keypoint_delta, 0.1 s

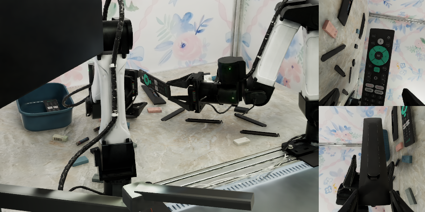R 43 499 1250, -92 10 38, 12 99 2, 43. L -43 508 1286, 61 11 79, -4 -98 17, 84. Camera 639, 1 40 92, 100 -1 0

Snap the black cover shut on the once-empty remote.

R495484501510486508495464506 L502472510502469487494482520
